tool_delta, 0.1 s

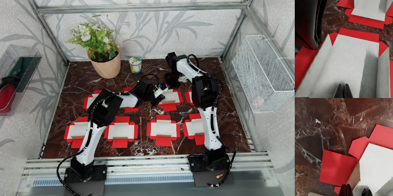R 124 858 626, -14 99 4, 34 9 -94, 0. L 83 887 570, 77 55 32, 38 0 -92, 2. Camera 903, -1 84 54, 100 2 0

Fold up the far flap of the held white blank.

R501494491505502499500 L512500495500503502515
